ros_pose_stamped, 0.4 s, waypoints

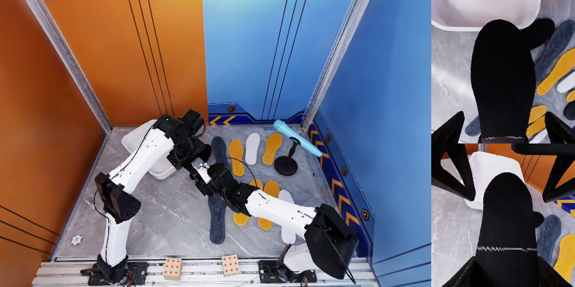R 307 -6 184, 71 50 -50, 67 -71 24, 65. L 362 52 220, 26 -5 -96, 65 -73 21, 92. Camera -129 -56 878, 65 0 -76, -1 -100 -1
right_pose: {position: {x: 0.3070, y: -0.0057, z: 0.1838}, orientation: {x: -0.781, y: -0.374, z: -0.493, w: 0.083}}
right_gripper: {position: 0.0652}
left_pose: {position: {x: 0.3622, y: 0.0521, z: 0.2199}, orientation: {x: 0.923, y: 0.361, z: 0.114, w: 0.070}}
left_gripper: {position: 0.0916}

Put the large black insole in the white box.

right_pose: {position: {x: 0.3073, y: -0.0066, z: 0.1817}, orientation: {x: -0.783, y: -0.372, z: -0.492, w: 0.081}}
right_gripper: {position: 0.0476}
left_pose: {position: {x: 0.3680, y: 0.0421, z: 0.1783}, orientation: {x: 0.925, y: 0.350, z: 0.120, w: 0.085}}
